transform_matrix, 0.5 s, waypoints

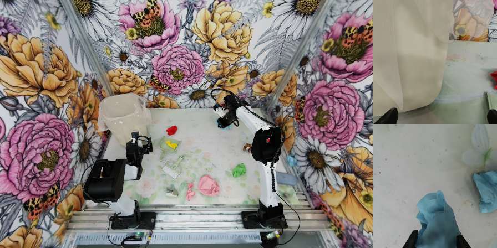R 510 -168 107, 28 19 -94, 59 -81 2, 37. L 395 319 113, 96 6 -27, 6 -100 2, 94. Camera -128 56 880, 64 0 -77, 0 -100 -1
right matrix: 0.758 0.587 0.284 0.510 0.557 -0.809 0.187 -0.168 0.340 0.017 -0.940 0.107; gripper: 0.037
left matrix: 0.268 0.065 0.961 0.395 0.040 -0.998 0.056 0.319 0.962 0.023 -0.270 0.113; gripper: 0.094

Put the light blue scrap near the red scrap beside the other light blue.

right matrix: 0.785 0.522 0.334 0.558 0.496 -0.852 0.167 -0.286 0.372 0.035 -0.928 0.104; gripper: 0.000
left matrix: 0.267 0.064 0.961 0.395 0.039 -0.998 0.056 0.319 0.963 0.023 -0.269 0.113
